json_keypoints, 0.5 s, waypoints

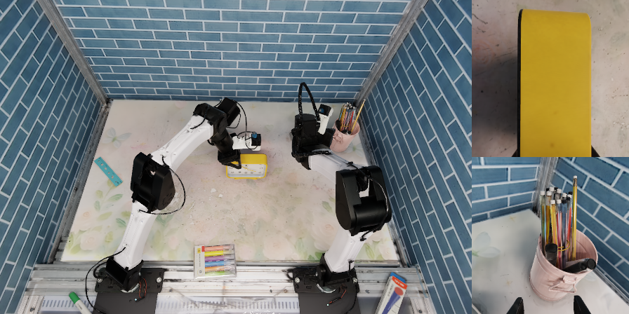R 485 -356 154, 64 -69 -33, -64 -72 27, 37. L 370 -29 116, -14 -44 -89, -99 0 15, 41. Camera -98 -5 909, 52 -2 -85, 0 -100 2
{"right": {"points": [408.0, -273.3, 193.9, 503.4, -335.4, 146.2, 467.0, -376.8, 161.8]}, "left": {"points": [386.5, 24.2, 222.0, 340.1, -28.9, 120.2, 400.2, -28.7, 110.9]}}

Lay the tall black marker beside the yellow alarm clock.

{"right": {"points": [408.0, -273.3, 193.8, 503.7, -335.0, 146.0, 466.7, -377.2, 161.9]}, "left": {"points": [386.6, 24.6, 193.6, 359.6, -27.6, 88.5, 379.3, -27.4, 85.2]}}
